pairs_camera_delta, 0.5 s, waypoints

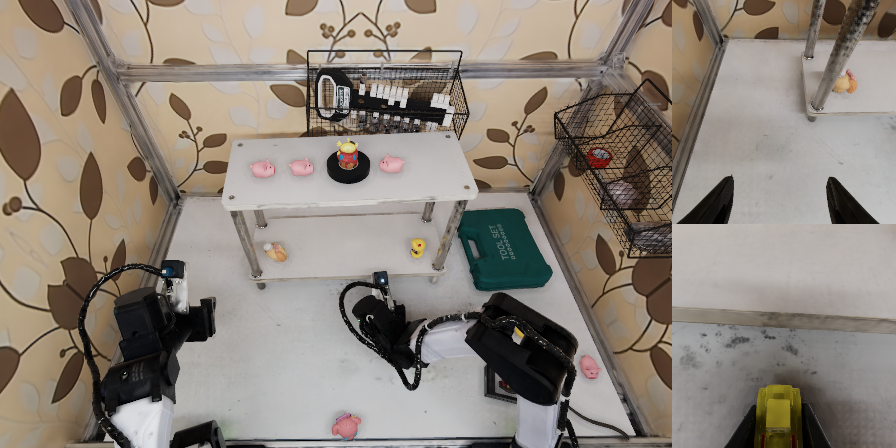R 102 199 951, -6 -24 97, 100 -8 4, 28. L -276 154 746, 0 -24 97, 100 -2 -1, 65. Camera 882, -2 -64 -77

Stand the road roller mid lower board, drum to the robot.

R: position x=-40 y=-98 z=-35 rotation rx=+1.9 ry=-0.5 rz=+1.4 grip=-5 | L: position x=+0 y=+0 z=+0 rotation rx=+0.0 ry=+0.1 rz=+0.0 grip=+1
